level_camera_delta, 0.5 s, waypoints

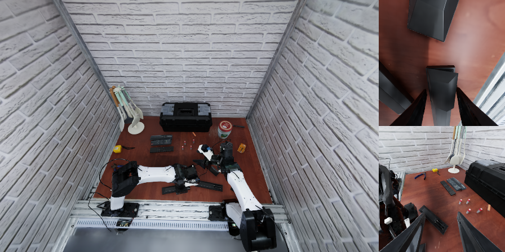R 40 724 366, -88 32 36, 38 0 93, 60. L -53 915 247, 4 100 0, 16 0 -99, 55. Camera 932, 0 77 64, 100 1 0

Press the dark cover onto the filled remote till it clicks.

R498504497499498495459 L495452503500500500501
